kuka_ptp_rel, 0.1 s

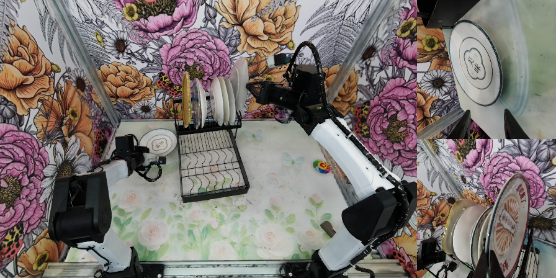R joints 15 100 104 -14 -30 19, 483 -88 419, 70 70 -16, 59 -69 -41, 4. L joints 8 99 54 -1 12 101, 445 330 83, 70 -11 -71, -70 9 -71, 39. Camera -65 57 794, 65 -1 -76, -1 -100 0

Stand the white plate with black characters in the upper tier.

R: PTP_REL {A1 -0.04, A2 -0.01, A3 0.01, A4 0.03, A5 -0.05, A6 0.06}
R: GRIP(0.0)
L: PTP_REL {A1 -0.04, A2 -0.11, A3 0.09, A4 -0.25, A5 -0.03, A6 0.27}
L: GRIP(39.1)
